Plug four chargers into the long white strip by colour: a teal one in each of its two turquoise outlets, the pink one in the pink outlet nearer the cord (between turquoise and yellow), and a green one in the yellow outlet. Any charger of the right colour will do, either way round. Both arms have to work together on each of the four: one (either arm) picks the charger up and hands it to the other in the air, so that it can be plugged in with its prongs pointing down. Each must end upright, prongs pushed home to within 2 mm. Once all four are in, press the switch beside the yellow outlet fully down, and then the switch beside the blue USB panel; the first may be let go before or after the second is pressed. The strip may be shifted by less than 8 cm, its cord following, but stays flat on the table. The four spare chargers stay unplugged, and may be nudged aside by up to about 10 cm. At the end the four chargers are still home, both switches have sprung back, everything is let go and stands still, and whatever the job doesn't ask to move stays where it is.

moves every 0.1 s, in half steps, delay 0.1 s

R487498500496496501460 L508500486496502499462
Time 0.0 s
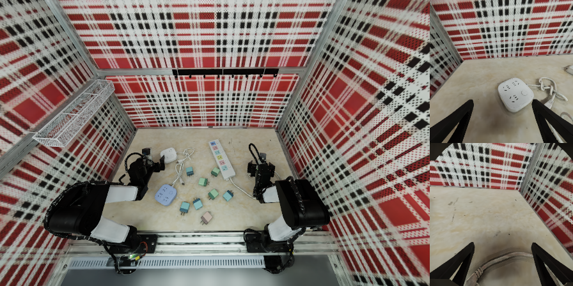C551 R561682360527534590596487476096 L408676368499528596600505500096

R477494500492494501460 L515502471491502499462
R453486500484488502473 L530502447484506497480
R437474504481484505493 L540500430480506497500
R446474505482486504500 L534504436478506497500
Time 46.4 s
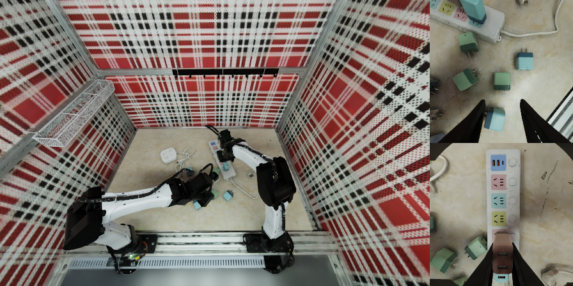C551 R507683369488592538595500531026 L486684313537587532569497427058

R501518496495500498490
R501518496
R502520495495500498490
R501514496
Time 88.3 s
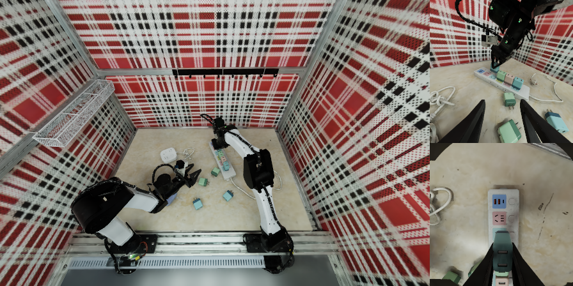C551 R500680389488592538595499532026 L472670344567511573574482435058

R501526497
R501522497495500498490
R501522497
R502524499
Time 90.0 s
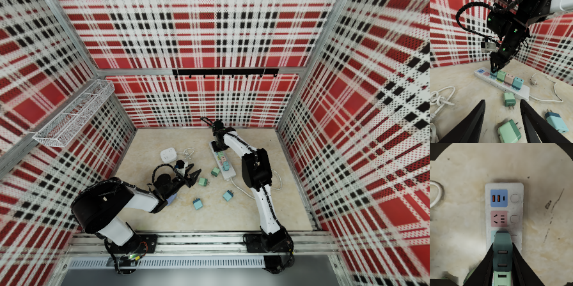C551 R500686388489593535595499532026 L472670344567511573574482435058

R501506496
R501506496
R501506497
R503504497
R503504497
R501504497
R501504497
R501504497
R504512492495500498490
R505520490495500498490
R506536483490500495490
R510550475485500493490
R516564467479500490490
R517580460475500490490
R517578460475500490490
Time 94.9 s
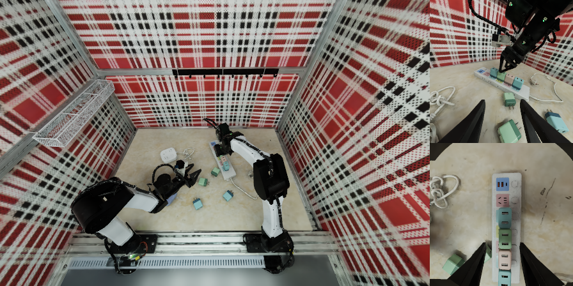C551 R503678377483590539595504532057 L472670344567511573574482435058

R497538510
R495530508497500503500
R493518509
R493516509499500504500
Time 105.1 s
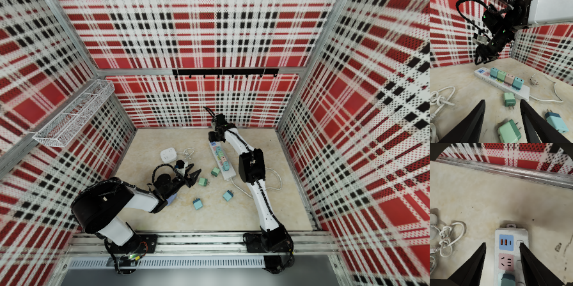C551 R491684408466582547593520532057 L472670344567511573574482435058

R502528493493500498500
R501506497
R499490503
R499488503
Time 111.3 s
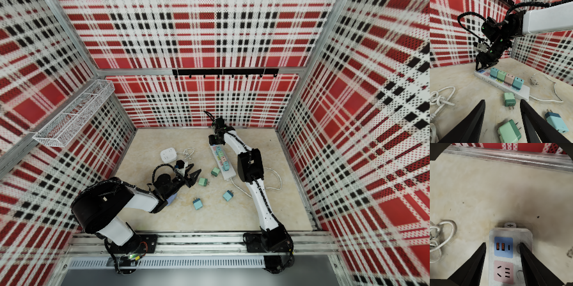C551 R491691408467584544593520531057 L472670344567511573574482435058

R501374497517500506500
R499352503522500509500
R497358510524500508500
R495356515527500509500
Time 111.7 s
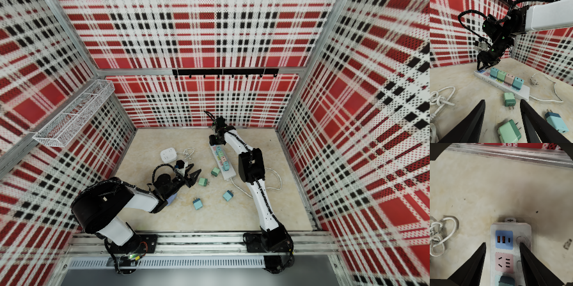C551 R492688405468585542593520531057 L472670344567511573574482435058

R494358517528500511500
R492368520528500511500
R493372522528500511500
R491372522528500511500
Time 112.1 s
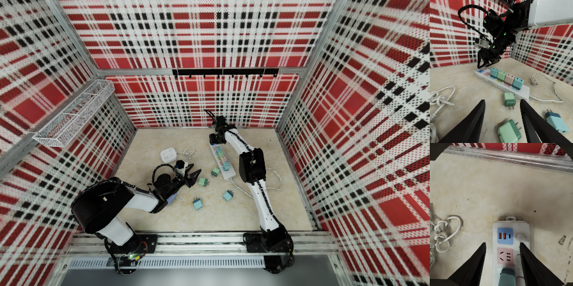C551 R492686405468585542593520531057 L472670344567511573574482435058

R493374522528500511500
R491372522529500511500
R491372522529500511500
R491380522527500509500
R492404520522500509500
R495446515515500505500
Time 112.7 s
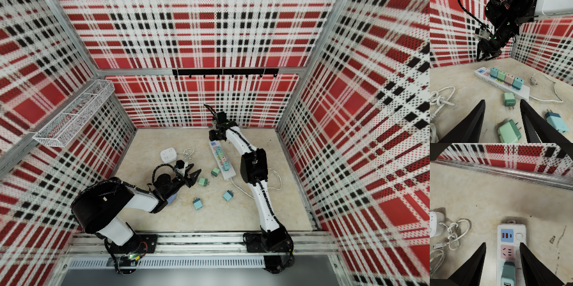C551 R492671407464578551592521533057 L472670344567511573574482435058

R499490503
R499518498
R501526496495500498500
R501526496495500498500
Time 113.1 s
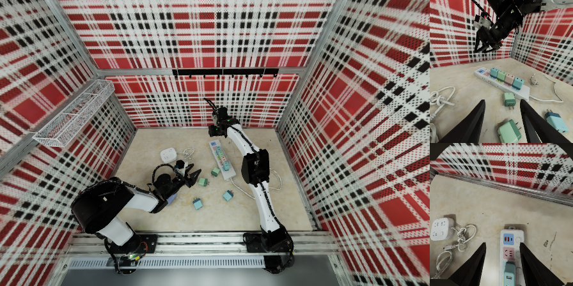C551 R491667408463576554592521534057 L472670344567511573574482435058

R501524497
R499516498
R500512500
R500512500
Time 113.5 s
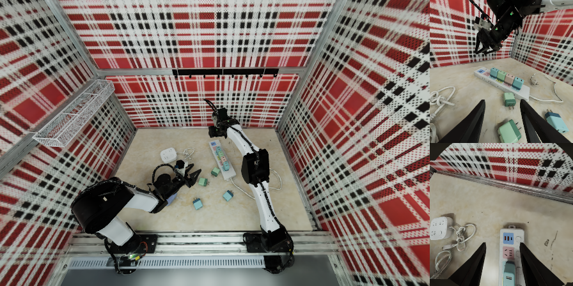C551 R491669408464577553592521533057 L472670344567511573574482435058

R500512500
R500512500
R500512500
R500512500
R500510500
R500510500
R500508500
R500506500
R500506500
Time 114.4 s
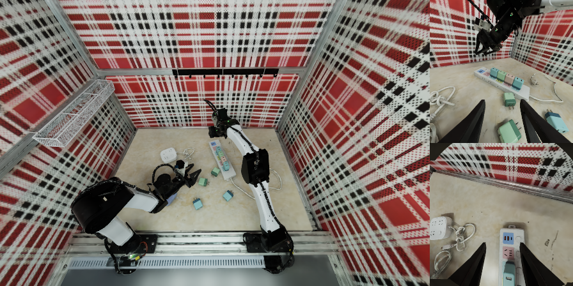C551 R491669408464577553592521533057 L472670344567511573574482435058

hold
hold
hold
hold
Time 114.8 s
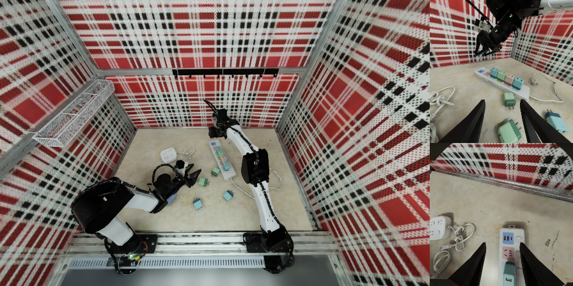C551 R491670408464577552592521533057 L472670344567511573574482435058

done
